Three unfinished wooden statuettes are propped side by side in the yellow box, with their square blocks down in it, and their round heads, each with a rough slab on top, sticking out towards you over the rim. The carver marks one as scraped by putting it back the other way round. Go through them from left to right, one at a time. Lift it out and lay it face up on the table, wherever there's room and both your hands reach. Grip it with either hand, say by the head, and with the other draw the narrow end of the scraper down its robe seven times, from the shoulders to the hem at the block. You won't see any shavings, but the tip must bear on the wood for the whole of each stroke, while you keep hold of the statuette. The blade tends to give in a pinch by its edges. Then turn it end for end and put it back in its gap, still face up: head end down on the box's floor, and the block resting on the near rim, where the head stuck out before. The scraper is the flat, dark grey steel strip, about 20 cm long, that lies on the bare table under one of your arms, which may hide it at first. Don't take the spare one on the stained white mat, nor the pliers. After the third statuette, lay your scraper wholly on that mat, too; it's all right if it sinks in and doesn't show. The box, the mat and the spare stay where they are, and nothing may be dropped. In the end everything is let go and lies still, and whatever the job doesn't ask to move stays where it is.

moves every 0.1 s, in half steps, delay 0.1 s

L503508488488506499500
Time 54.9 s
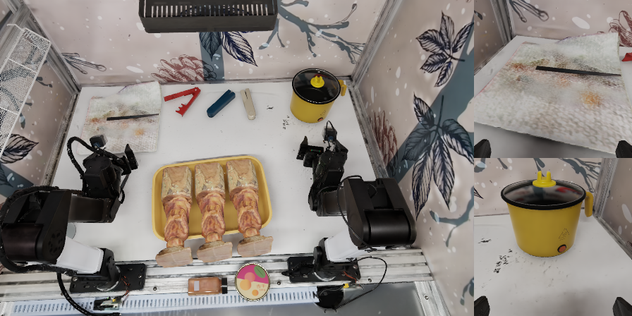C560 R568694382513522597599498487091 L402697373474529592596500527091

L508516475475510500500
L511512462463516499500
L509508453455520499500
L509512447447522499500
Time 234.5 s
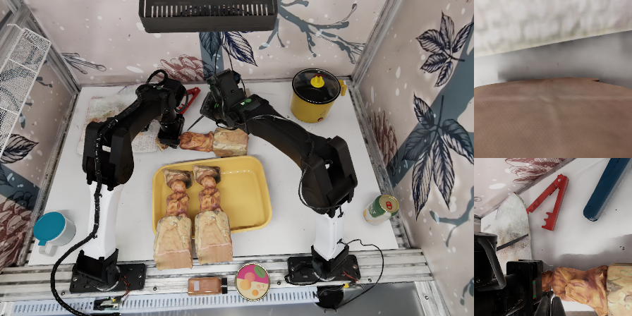C560 R478675395456567560581559494001 L447717394500600508509492599052

R461532501503500503499
R484536498
R503540495503500503499
R519532488500500500499
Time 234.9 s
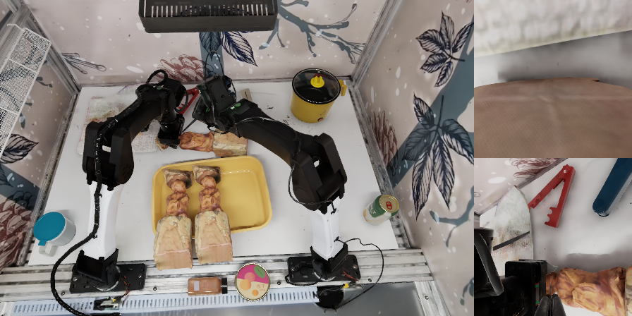C560 R473680396456567560581559494001 L447717394500600508509492599052

R530512489
R548506481497498495499
R563502478496498493499
R574500477496498493499
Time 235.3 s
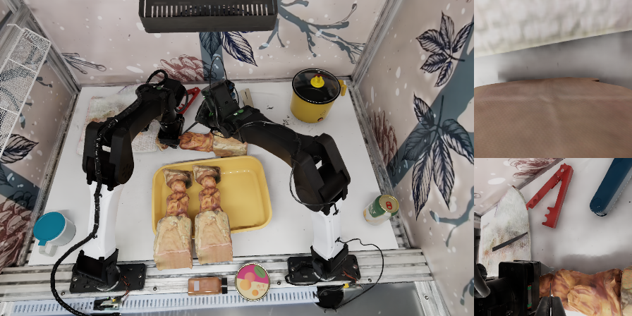C560 R475682396454564561579561495001 L447717394500600508509492599052

R576500475496496493499
R575502473496494493499
R570504474496494493499
R569510471496494493499
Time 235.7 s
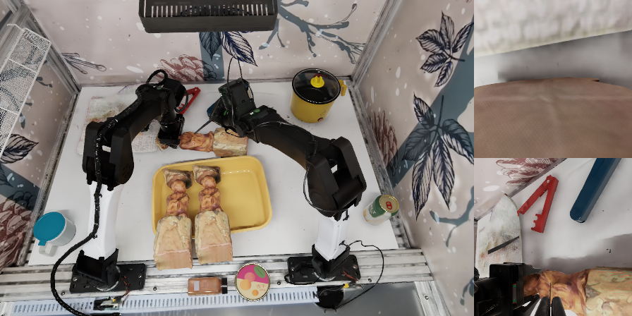C560 R486681396455564562579561494001 L447717394500600508509492599052

R567516471494494492499
R565512468492496492499
R564508466490496491499
R539478468491498494499
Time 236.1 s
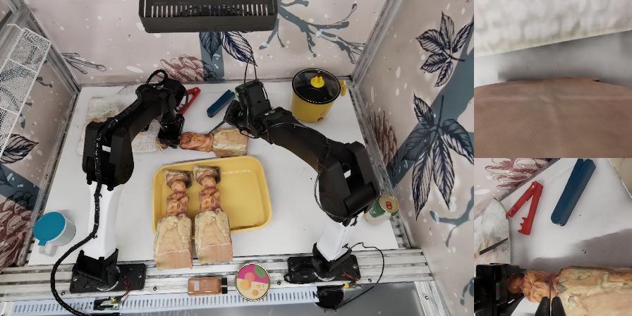C560 R496681395455565561579561494001 L447717394500600508509492599052

R525460471492502492499
R514464475492502492499
R492466484495500495499
R479474487
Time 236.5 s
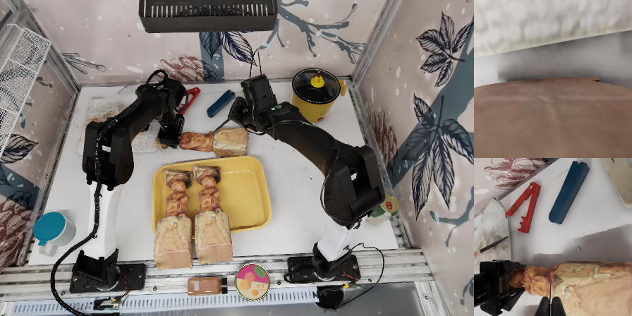C560 R499677394457568560581559491001 L447717394500600508509492599052

R468480488500498498499
R464490489
R469502491
R477502492
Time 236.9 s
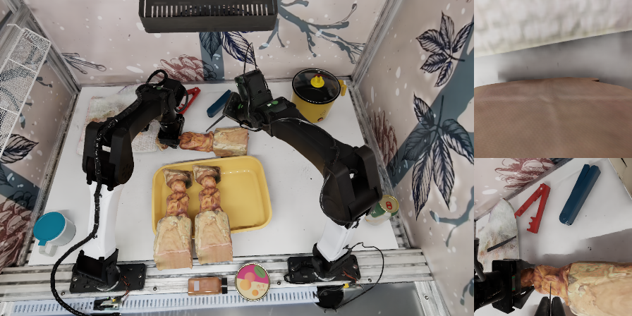C560 R494673394456567560581559493001 L447717394500600508509492599052

R481498493498500500499
R481494493
R479494493
R477494492
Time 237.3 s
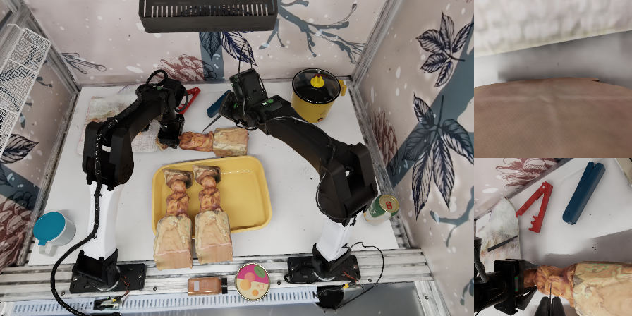C560 R492672394456567560581559493001 L447717394500600508509492599052

R482498489
R490500489
R494502490
R496502491
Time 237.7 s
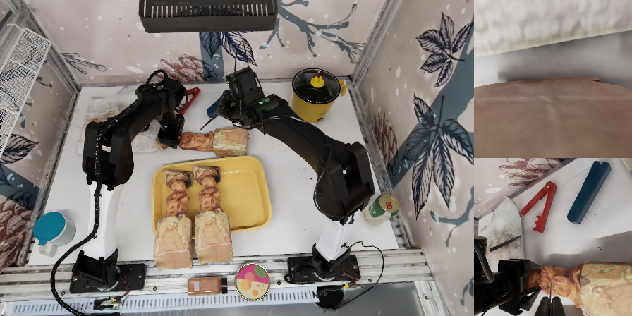C560 R490672394456567560581559493001 L447717394500600508509492599052

R496502491
R494500490
R496500493
R497498495
R499498498
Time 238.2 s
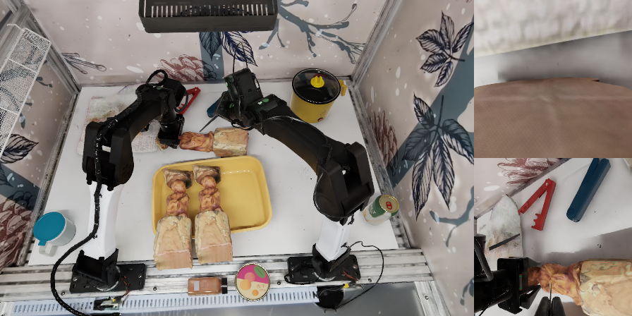C560 R489672394457568559581558493001 L447717394500600508509492599052

hold
hold
R470506503502500500499
R443514507
R445514507
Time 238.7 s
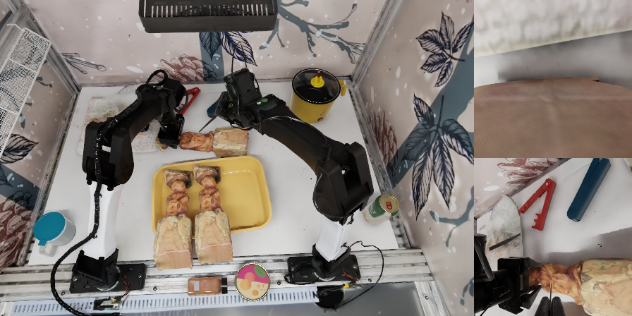C560 R487672394457568559581558493001 L447717394500600508509492599052

R438518510501502502500
R437514516503506503499
R446504518505506503500
R456516512505502505499
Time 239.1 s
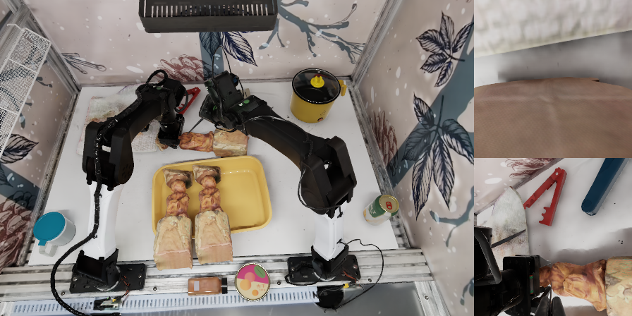C560 R476676394457568559581558493001 L447717394500600508509493599052

R472528512505500505499
R495534513505502503500
R509550506
R525546500500500498499
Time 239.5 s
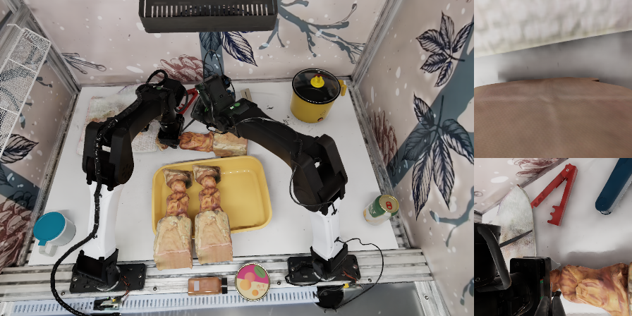C560 R472679395455567560580559494001 L447717394500600508509493599052

R535526498
R550508496500498498499
R568506492
R580502493498498493499
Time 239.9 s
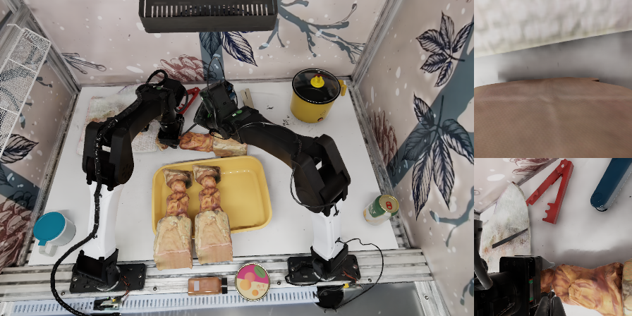C560 R474682394454565560579561495001 L447717394500600508509493599052

R582502491498498493499
R581504489498496493499
R578506486497496495499
R578510486497494495499
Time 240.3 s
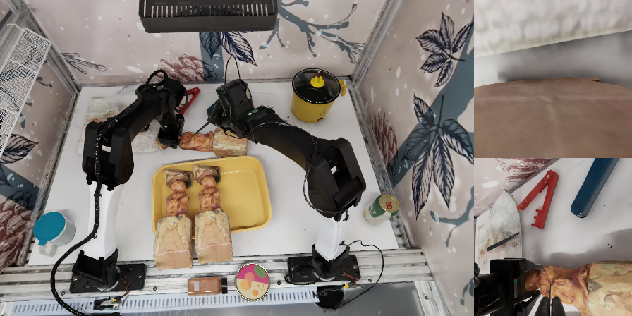C560 R485681394455566561579561494001 L447717394500600508509493599052

R576516483498496493499
R573512481496496493499
R569508478494496492499
R546482480493498494499
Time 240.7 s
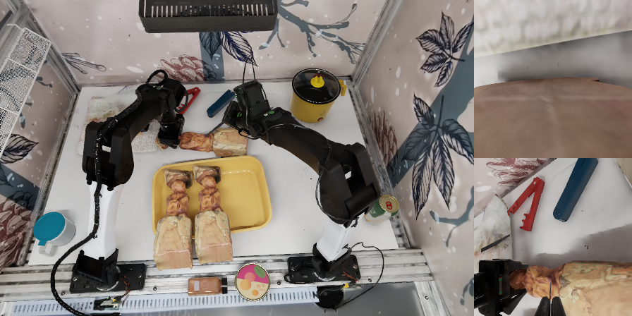C560 R495681393456566560580560493001 L447717394500600507509493599052

R527458484494502492499
R488456491495502495499
R456454502501504496499
R439472504
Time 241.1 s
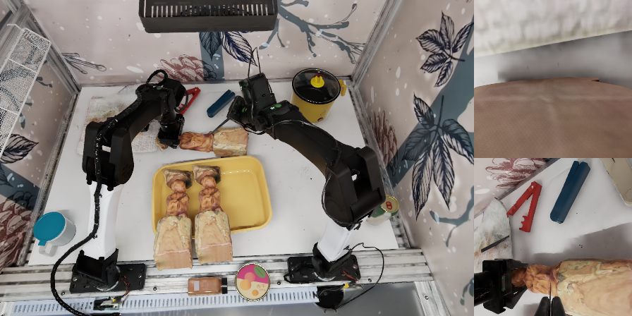C560 R497674393457567560580559491001 L447717394500600507509493599052

R427508503497502497499
R431526506495502497499
R430526510
R432522510500502500499
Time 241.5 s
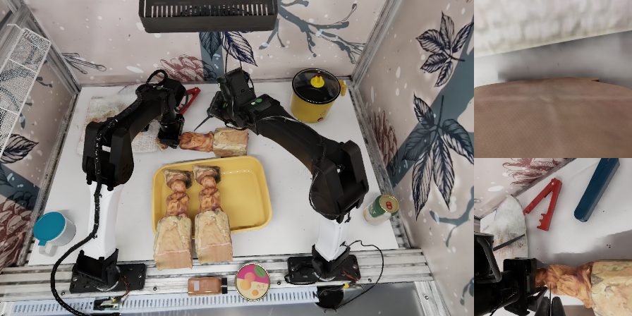C560 R483672394457567560581559493001 L447717394500600507509493599052

R434520509501500502499
R453530507
R464536512505500503499
R491538512505502503499
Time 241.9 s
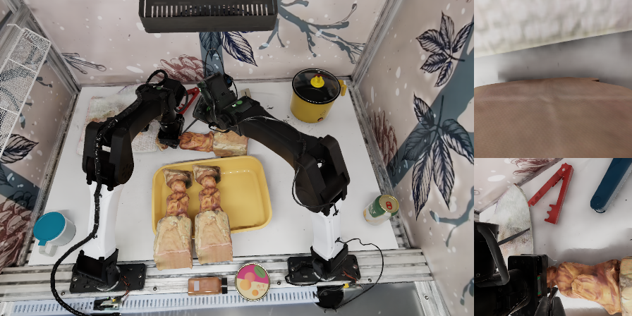C560 R473677394456568559581558493001 L447717394500600507509493599052

R508542508505500503499
R526538502502500500499
R537520501
R553506494
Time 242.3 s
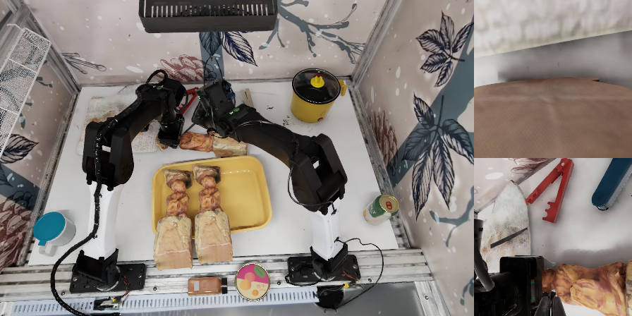C560 R472682394455566560580560494001 L447717394500600507509493599052

R570504492499498496499
R580502493498498493499
R582500493498498493499
R579502488498496493499
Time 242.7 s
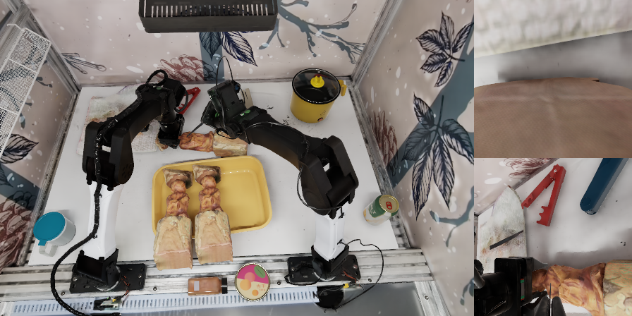C560 R480681394454565560579561494001 L447717394500600507509493599052

R578504486498496493499
R576510483497496495499
R576514483497496495499
R573512481495496495499
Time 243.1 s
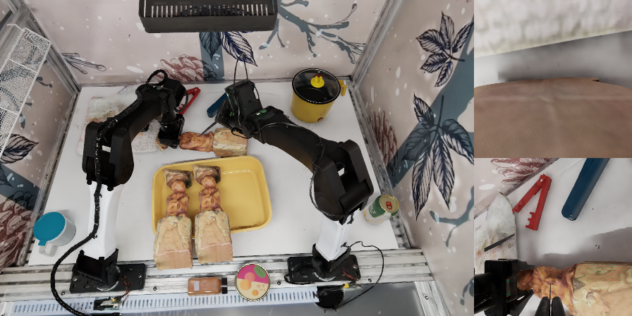C560 R490681394455566560580560493001 L447717394500600507509493599052

R569508478494496492499
R545482482494498492499
R527458484494502492499
R488456491496502493499
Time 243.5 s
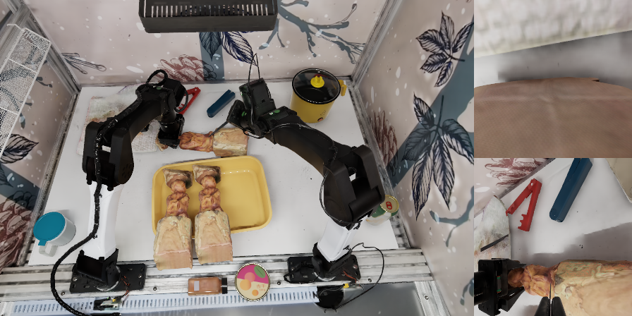C560 R497679393456567559580559492001 L447717394500600507509493599052

R456454502501504496499
R441470504
R429506503498502500499
R431526506495502497499
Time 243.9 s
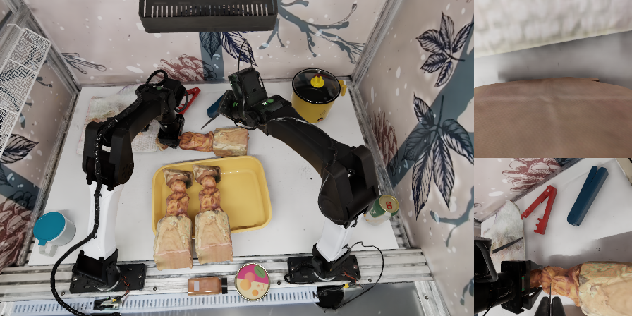C560 R490670394456566561580559493001 L447717394500600507509493599052

R428526509
R428522509500502500499
R434520509503500503499
R455530508
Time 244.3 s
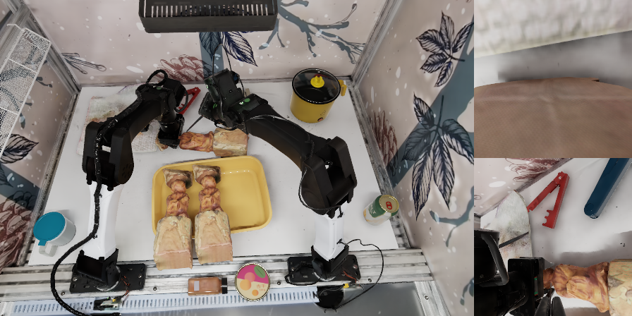C560 R477674394457568559581558493001 L447717394500600507509493599052

R466534514505500503499
R488536514505500503499
R506540510
R524536502502500500499
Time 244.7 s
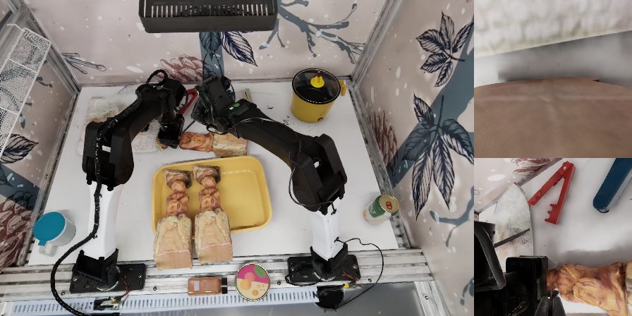C560 R472679394456567559581558494001 L447717394500600507509493599052

R537520499
R553506494
R568504492
R580502493497498495499
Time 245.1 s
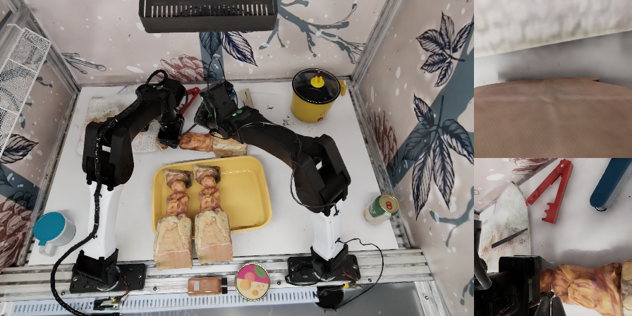C560 R474682394454565560579561495001 L447717394500600507509493599052

R582502493498498493499
R579502490498496493499
R578504486499496494499
R576510483497494495499
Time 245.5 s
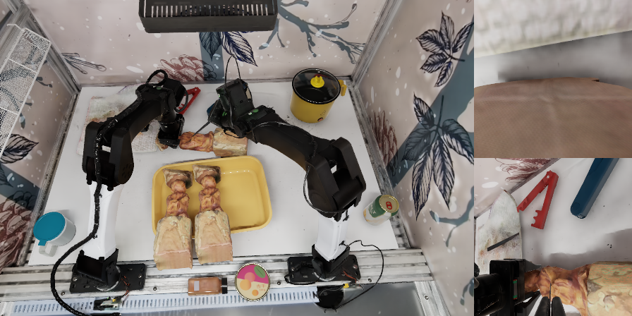C560 R485681394455566561579560494001 L447717394500600507509493599052

R576514483497494495499
R572512482495496495499
R569508478494496492499
R544480480494498492499
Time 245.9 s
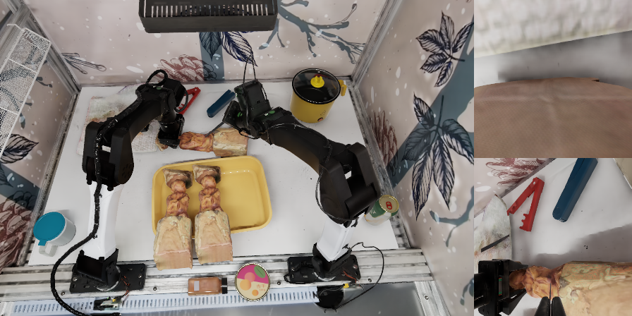C560 R495681394456566560580560493001 L447717394500600507509493599052

R527458484494502492499
R498458489496502493499
R483462496499500496499
R474480498500500498499
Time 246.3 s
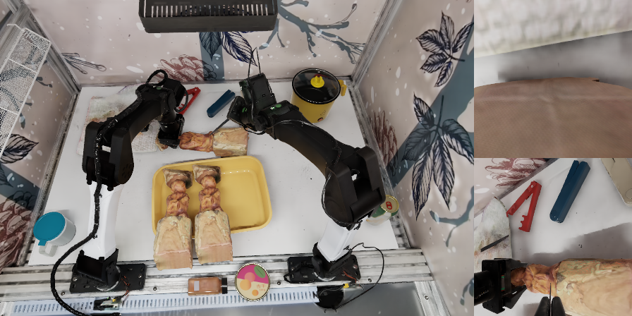C560 R497675393457568560581558491001 L447717394500600507509493599052

R472500495
R480510499496500499499
R485508503
R487500503
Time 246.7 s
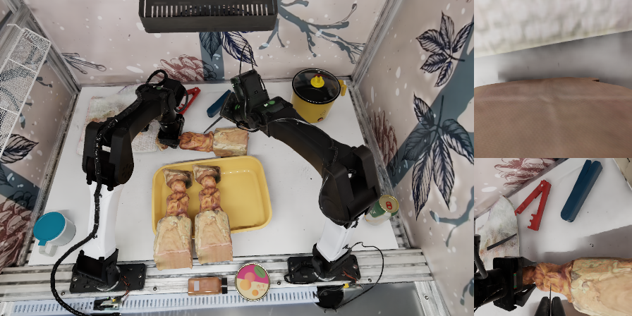C560 R493673393457568559581558492001 L447717394500600507509493599052

R485496504502500500499
R481496502
R483498502
R489500503
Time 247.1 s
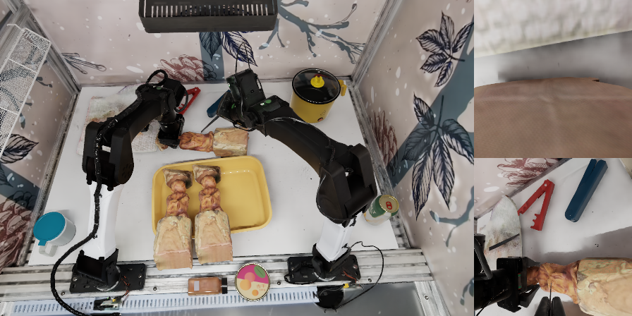C560 R490672393457567560581558493001 L447717394500600507509493599052

R495502503
R501504502
R501504502
hold
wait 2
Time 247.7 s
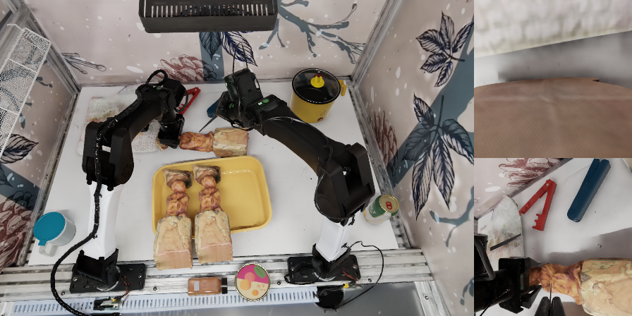C560 R489672393457567560581558493001 L447717394500600507509493599052

hold
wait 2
R472506504
R443516507
R445516505
